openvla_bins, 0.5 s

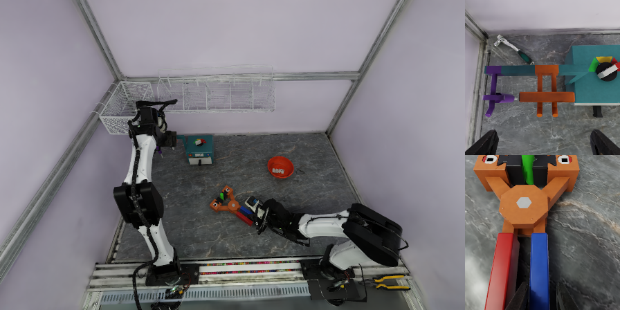R 88 269 866, -60 6 80, 60 -63 50, 23. L -309 -66 875, -4 4 100, 100 -1 4, 84. Camera 873, 0 -63 -78

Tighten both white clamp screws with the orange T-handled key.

128 128 128 128 128 128 61 128 128 128 127 128 128 222
